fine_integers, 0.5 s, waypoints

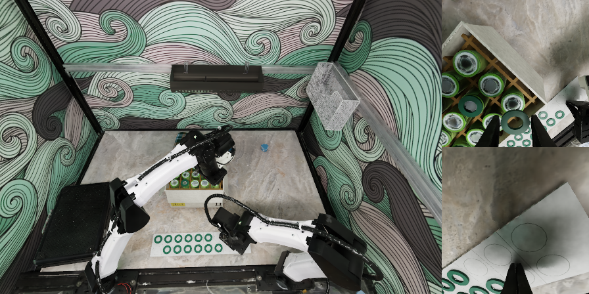R 123 -125 16, 10 13 -99, -63 -76 -16, 0. L 301 -64 189, 15 -16 -98, -72 -69 1, 30. Camera -117 -58 865, 65 -4 -76, -3 -100 2
12280,-12491,1612,-28111,10099,-792,0,30075,-6408,18879,27903,-11853,3089,3036

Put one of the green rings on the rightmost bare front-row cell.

11260,-14028,522,-28721,10316,-494,0,30560,-6630,16760,28146,-11811,2584,2872
